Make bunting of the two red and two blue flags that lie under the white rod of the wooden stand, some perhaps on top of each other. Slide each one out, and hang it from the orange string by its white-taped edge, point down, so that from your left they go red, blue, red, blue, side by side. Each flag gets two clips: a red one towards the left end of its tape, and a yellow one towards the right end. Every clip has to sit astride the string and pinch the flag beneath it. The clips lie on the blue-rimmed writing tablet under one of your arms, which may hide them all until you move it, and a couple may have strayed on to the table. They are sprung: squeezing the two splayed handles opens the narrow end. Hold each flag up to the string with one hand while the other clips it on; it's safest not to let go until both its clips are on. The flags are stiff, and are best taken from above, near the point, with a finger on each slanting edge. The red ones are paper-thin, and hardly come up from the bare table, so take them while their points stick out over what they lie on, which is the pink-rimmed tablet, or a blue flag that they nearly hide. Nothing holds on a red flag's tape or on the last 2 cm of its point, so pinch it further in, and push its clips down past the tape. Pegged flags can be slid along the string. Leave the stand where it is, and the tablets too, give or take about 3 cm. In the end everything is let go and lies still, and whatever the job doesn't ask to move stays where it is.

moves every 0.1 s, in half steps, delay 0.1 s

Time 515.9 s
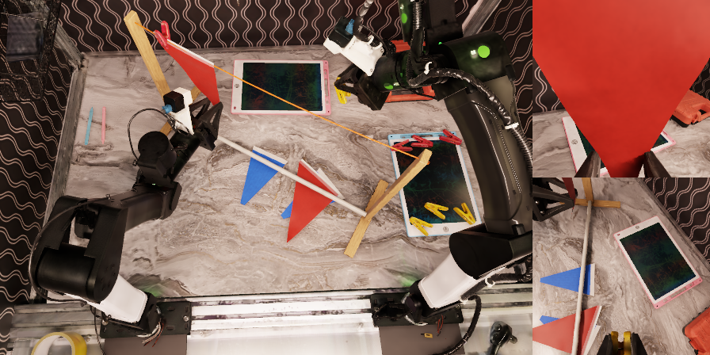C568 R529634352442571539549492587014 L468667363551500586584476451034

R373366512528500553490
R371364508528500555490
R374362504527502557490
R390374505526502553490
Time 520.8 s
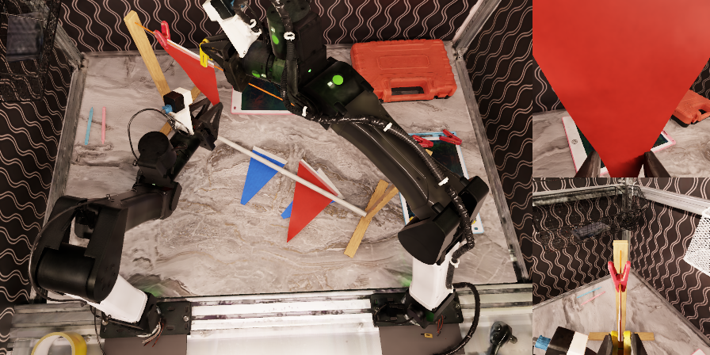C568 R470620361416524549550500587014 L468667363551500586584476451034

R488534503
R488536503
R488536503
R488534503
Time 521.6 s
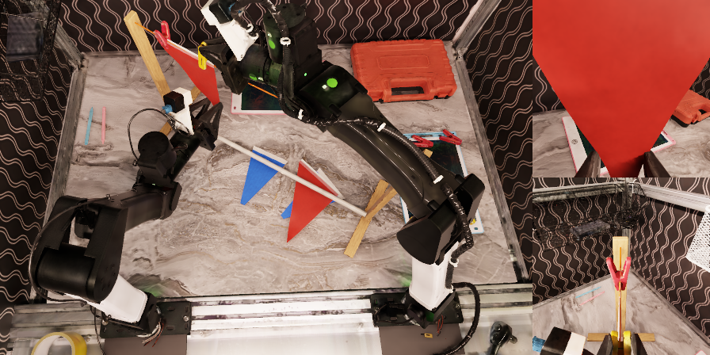C568 R469622361416523549550500587014 L468667363551500586584476451034

R492526500
R492524500
R496516500
R498508500
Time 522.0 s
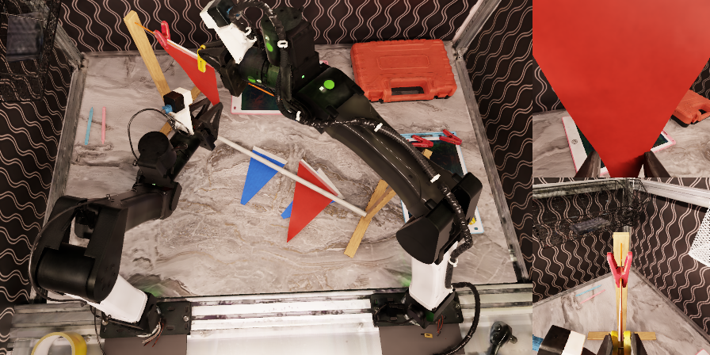C568 R469624361416524548550500587014 L468667363551500586584476451034

R498508500
R498508500
R498508500
R498508500
R500508500
R500508500
R500508500
R500508500
R500508500
R500502500
R500494500
R500494500498500498514
R500494500500500498507
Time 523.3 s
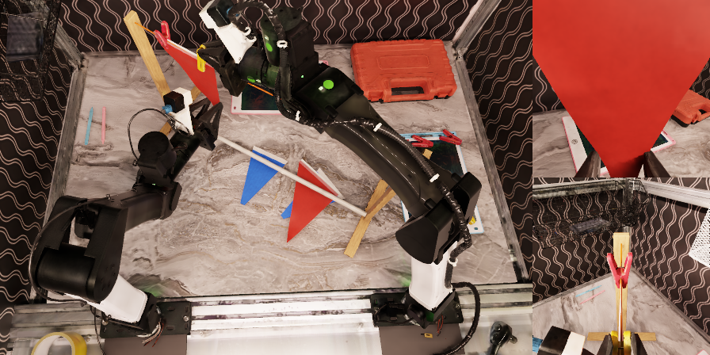C568 R468624362416524548550500587016 L468667363551500586584476451033

R502496498
R504490496
R504490496
R504490496
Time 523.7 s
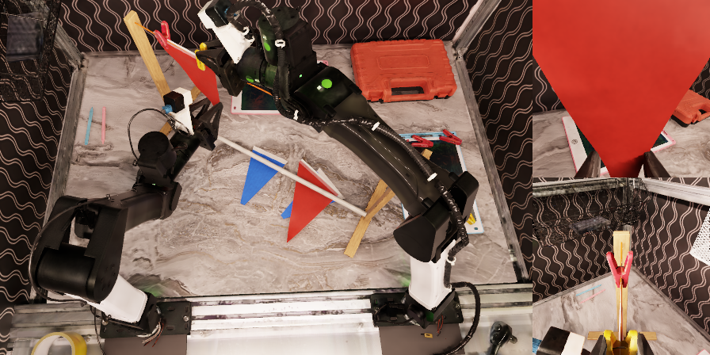C568 R468625362416525548550500587021 L468667363551500586584476451033

R504490496
R504490496500500500521
R504490498500500500521
R502488498502500502512
R502478500506500504500
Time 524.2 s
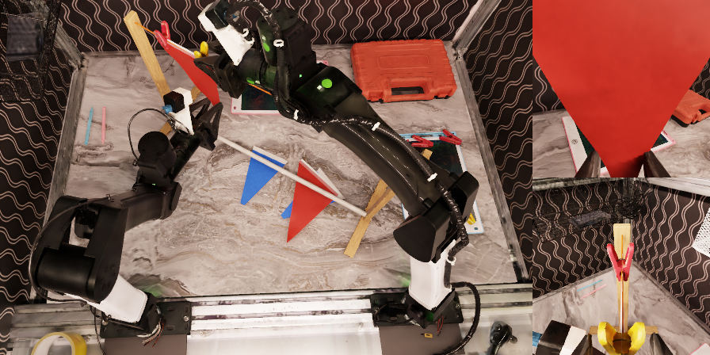C568 R468627361417528547550502587042 L468667363551500586584476451033

R500476502506500506500
R500476502506500506500
R500478502506500504500
R500482502506500504500
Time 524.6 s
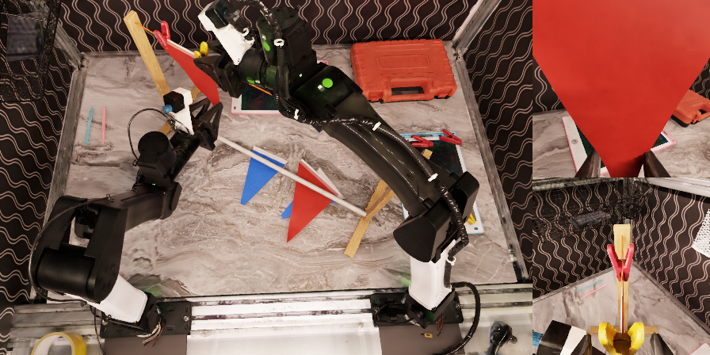C568 R468626361416527548550501587042 L468667363551500586584476451033

R500488502
R500494502
hold
hold
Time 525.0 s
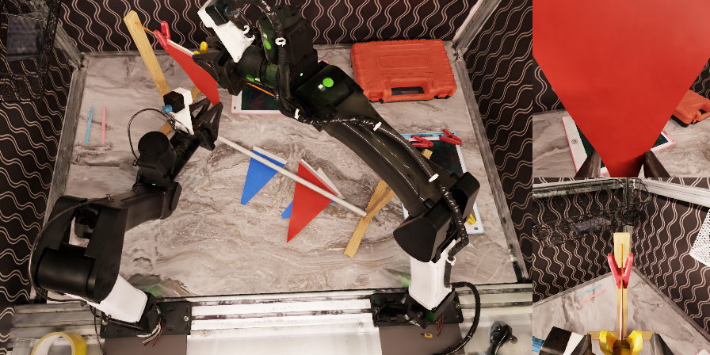C568 R468624361416525548550501587042 L468667363551500586584476451033

hold
hold
R522482491498502500500 L500500500502500502518
R543462484496504500500 L500500500502500502518
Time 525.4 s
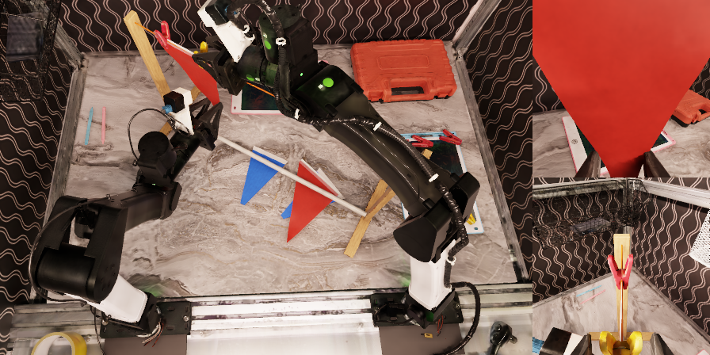C568 R468624361416524548550500587042 L468667363551500586584476451039

R553450476494504500500 L500500500502498502511
R577448477486510499500
R591452484478516501500
R592476494470520501500 L485500473498500502500
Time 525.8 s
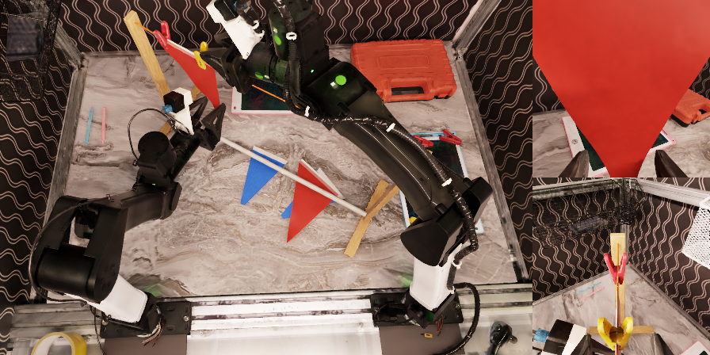C568 R474620360417527550552502585042 L468667363551500586584477451050

R586502502464522500500 L472500447496500504500
R570518501464522500500 L467496434
R574530503458524502500 L473488437492500508500
R582538504454528502500 L485498441481500513500
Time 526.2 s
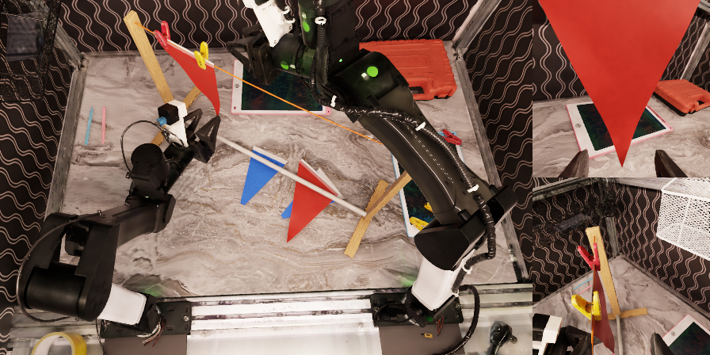C568 R485619362422533554560514579042 L464669355550503586584476452050

R568530499464524500500 L494510460481502513500
R572532497462526500500 L504532464469502519500
R576538495460528502500 L514560467457502524500
R564532493466522502500 L513552473463502520500
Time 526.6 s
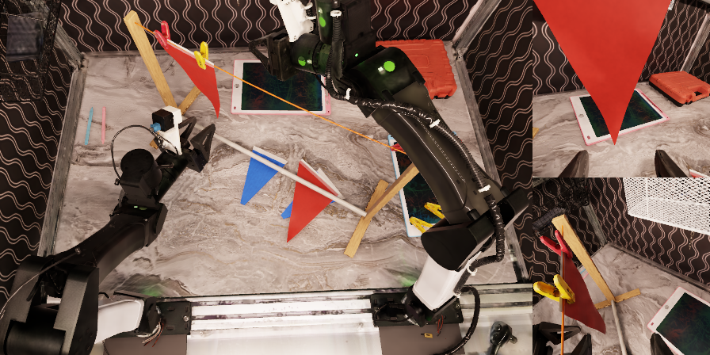C568 R495624365430543557570528566042 L464670347550517585586478453050

R572536495464526502500 L517538473465502522500
R576538495460528504500 L515536473463500524500
R563532489466524502500 L511524478471500521500
R571536489464526502500 L511524472469500523500
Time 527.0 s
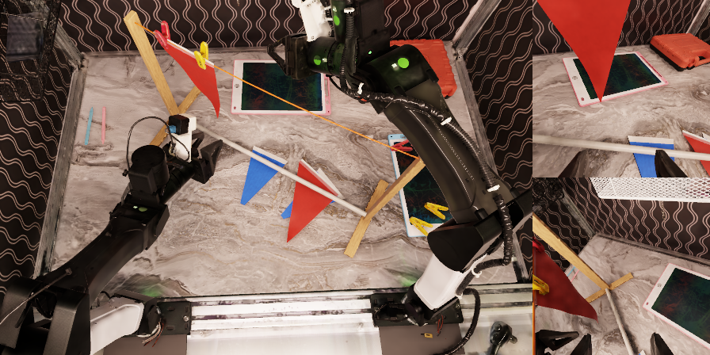C568 R504629367435550558576537554042 L467675343551534579586479454050

R575540487462528502500 L510532466463500524500
R561532485468524503500 L507522472471500521500
R569538487466528502500 L512520466469502523500
R573542485462530504500 L510524460465502526500
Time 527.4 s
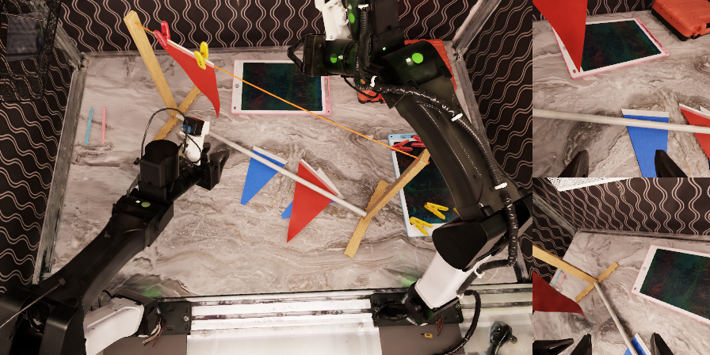C568 R513634369442557558582544537042 L470680339548551571587480456050

R561534483468524503500 L507514468473500521500
R569538483466528502500 L508520464469502523500
R571546481462530502500 L504532458463500526500
R557538479468524503500 L503524468469500523500
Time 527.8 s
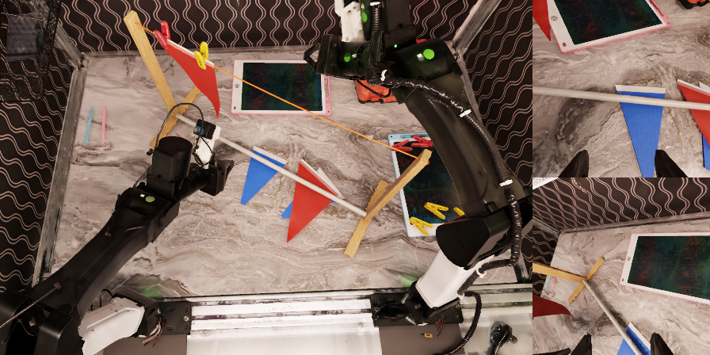C568 R521640370449564557585549520042 L472683334544566562588483456050

R567544479464526502500 L506526464467502525495
R569552479460530504500 L502532458463500528495
R557546479466524502500 L502526466469500525500
R561556479462528502500 L504526460467500525500
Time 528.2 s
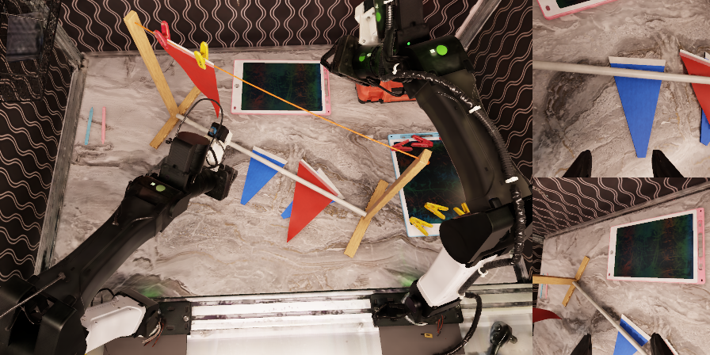C568 R531644371455571554585553502042 L475687329537579549588486455046

R563564477458528502500 L500530456463498528500
R551558478462524502500 L498522466469496523500
R559568479458528502500 L502524462467496527500
R561578479454530504500 L498528456463496528500
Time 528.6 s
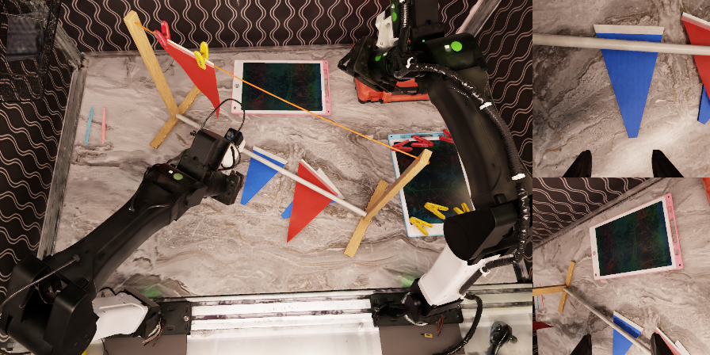C568 R540649370461577550583554483042 L477691323528590534588489454046

R549570478460524502500 L498522466471496525500
R557574477456526504500 L498526460467496527500
R557578473454528506500 L494530456462494532500
R545568472460522504500 L496522466471494527500
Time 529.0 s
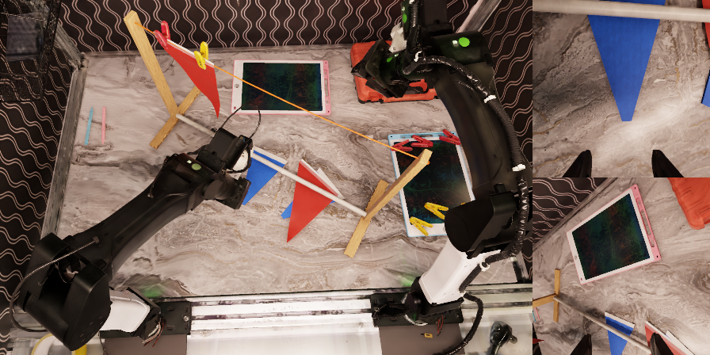C568 R548655371465582545579552467042 L479695320519596521588492454046

R551572470456526504500 L495528468471496527500
R554574466454528506500 L491530468471494527500
R544564468458524506500 L493522478477494523500
R551568468456528506500 L497528488483494519500
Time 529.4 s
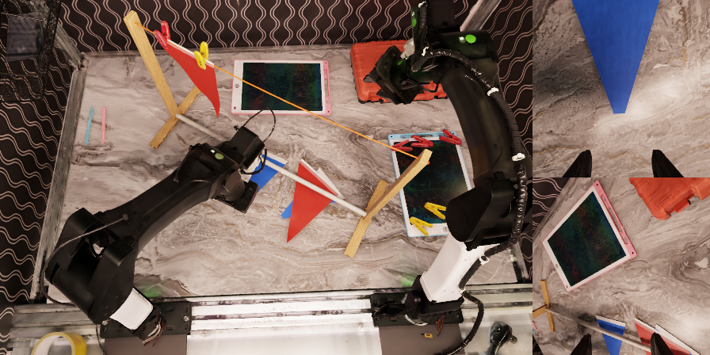C568 R556663370469588537573547450042 L481700317509599508589495454046

R554566464454530508500 L496532498487494515500
R540552466462524506500 L498524502491494512500
R548554466460526508500 L496512500494496510500
R552554464458530508500 L494498498498496508500
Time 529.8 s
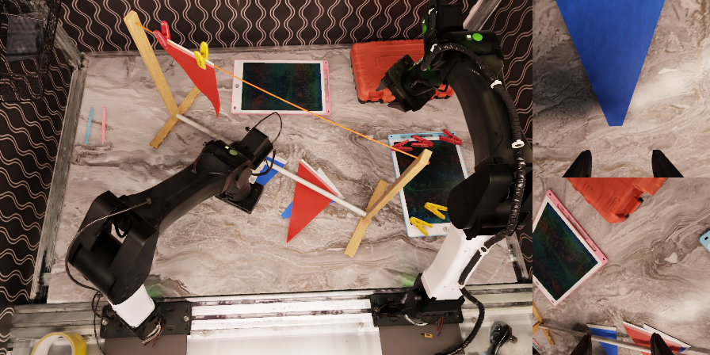C568 R565671369472592527564539434042 L482706317504600502589497454046

R540546466464524508500 L494492498498496506500
R546552462460528508500 L494494498498496506500
R548556458455530510500 L494494496498496506500
R534546459462524508500 L492496496498496506500
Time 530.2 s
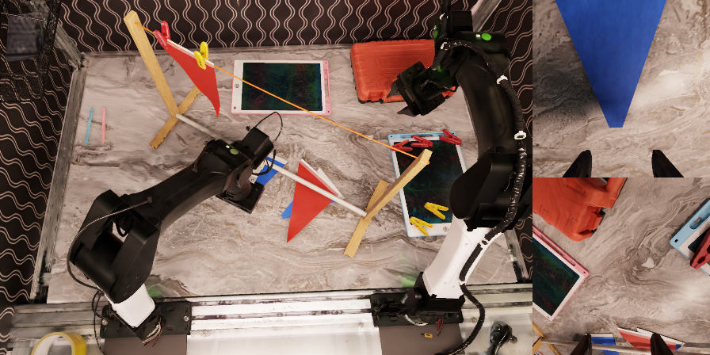C568 R573677368472594520554532422042 L482706317504600502589497455046

R544552458458528508500 L492500494498496506500
R546554454455530510500 L492502494498498504500
R534542458461524510500 L496502496
R540548454459528510500
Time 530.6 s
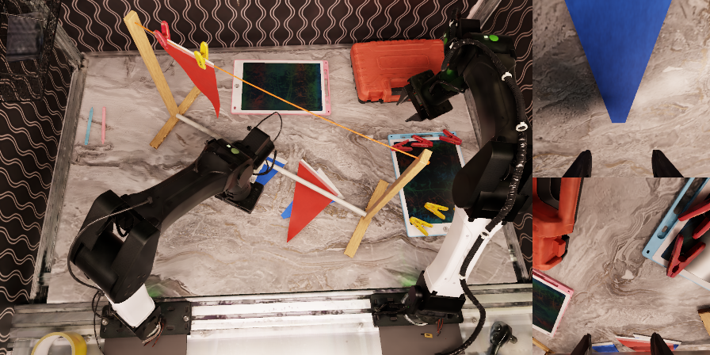C568 R581685367472595511542523412042 L481705317502600502590499456046

R534544452459526510500
R532540453459526510500
R526542457464522508500
R514540457470516509500
